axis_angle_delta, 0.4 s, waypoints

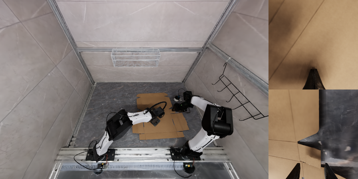R 336 -326 37, 13 26 -96, 2 -97 -26, 42. L 246 -116 16, 21 -27 -94, -79 -62 1, 0. Camera -51 66 801, 65 -1 -76, 0 -100 0

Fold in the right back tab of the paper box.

right position: 0.6 0.1 -1.3; rotation: 0.05 -1.00 0.00 1.2
left position: -0.5 1.3 -2.5; rotation: 0.88 0.45 0.15 3.3
